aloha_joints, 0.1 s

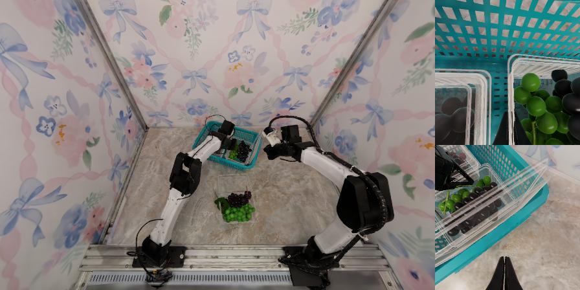R joints 11 100 74 -24 -13 -15, 450 -183 141, 56 33 -76, 51 -86 0, 0. L joints -28 146 128 -36 3 -11, 552 -7 52, 48 -33 -81, -36 -92 16, 4. Camera -49 74 797, 63 0 -78, 0 -100 0
[-0.497, 2.547, 2.241, -0.630, 0.046, -0.195, 0.04, 0.189, 1.752, 1.285, -0.413, -0.225, -0.265, 0.00]

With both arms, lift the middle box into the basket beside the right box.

[-0.497, 2.547, 2.241, -0.630, 0.046, -0.196, 0.00, 0.188, 1.749, 1.284, -0.407, -0.224, -0.264, 0.00]
